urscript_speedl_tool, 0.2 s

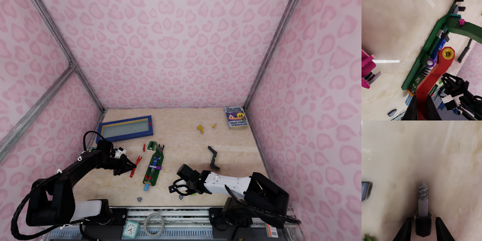R 15 864 274, -27 92 29, -28 -37 89, 32. L -276 800 337, 70 70 13, 62 -69 37, 13. Camera 884, -1 77 64, 100 2 0

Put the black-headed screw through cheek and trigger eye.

speedl(in_tool([0.000, 0.000, 0.000, 0.00, 0.00, 0.00]), a=5) # right
rq_move(255) # right
speedl(in_tool([0.000, 0.000, 0.000, 0.00, 0.00, 0.00]), a=5) # left
rq_move(255) # left
